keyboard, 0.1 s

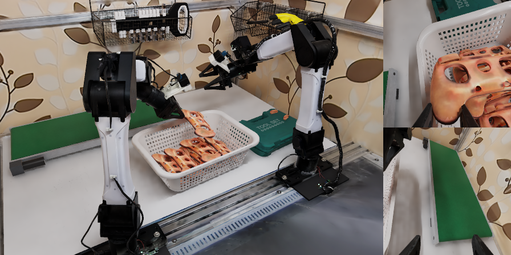R 47 433 1041, -93 34 -11, -26 -42 87, 57. L -43 476 872, 67 67 32, 32 12 -94, 28. Camera 634, 0 52 85, 100 1 0

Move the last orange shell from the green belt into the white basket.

R> f1 L> d6 f7 s7 k1 q1 l1 x28
